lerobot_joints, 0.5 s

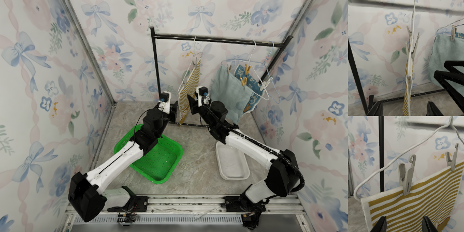R joints 36 90 72 22 10 -6, 432 -27 382, 90 44 6, 43 -90 9, 38. L joints -37 73 63 10 -17 -1, 372 80 393, 93 -37 0, -37 -93 2, 45. Camera -119 76 893, 63 -1 -78, 0 -100 1
{"right_j1.pos": 35.9, "right_j2.pos": 90.0, "right_j3.pos": 71.8, "right_j4.pos": 22.3, "right_j5.pos": 10.0, "right_j6.pos": -6.0, "right_grip.pos": 41, "left_j1.pos": -37.5, "left_j2.pos": 72.8, "left_j3.pos": 63.4, "left_j4.pos": 10.0, "left_j5.pos": -16.5, "left_j6.pos": -0.6, "left_grip.pos": 49}

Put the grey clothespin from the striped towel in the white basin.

{"right_j1.pos": 35.6, "right_j2.pos": 89.4, "right_j3.pos": 73.6, "right_j4.pos": 22.0, "right_j5.pos": 9.5, "right_j6.pos": -4.8, "right_grip.pos": 40, "left_j1.pos": -37.7, "left_j2.pos": 73.1, "left_j3.pos": 63.6, "left_j4.pos": 10.8, "left_j5.pos": -17.1, "left_j6.pos": -0.4, "left_grip.pos": 48}
